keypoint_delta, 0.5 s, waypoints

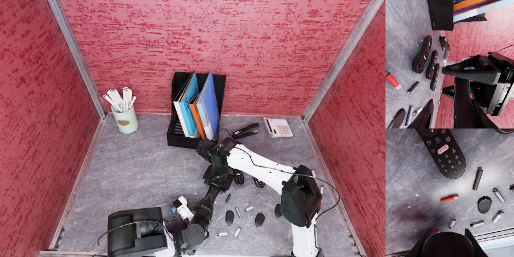R 101 802 366, -6 99 -12, 89 0 -45, 44. L 76 794 316, 45 11 89, 3 -99 11, 50. Camera 910, 1 76 65, 100 -1 0

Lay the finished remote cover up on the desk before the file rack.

R497499571546502491466501526 L486502474525516487476496511
